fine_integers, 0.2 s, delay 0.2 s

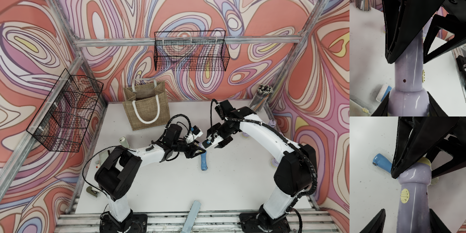R 325 -108 157, 6 34 -94, 79 55 26, 59. L 307 -54 131, 12 -91 -40, -92 -25 31, 45. Camera -94 65 882, 63 1 -78, -1 -100 -2
32503,-10796,15709,-13432,-26781,-5185,5925,30697,-5393,13054,17824,-10933,8613,4498

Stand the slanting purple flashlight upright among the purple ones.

33306,-10552,16053,-13672,-27042,-5729,6014,30702,-5392,13052,17827,-10933,8615,0
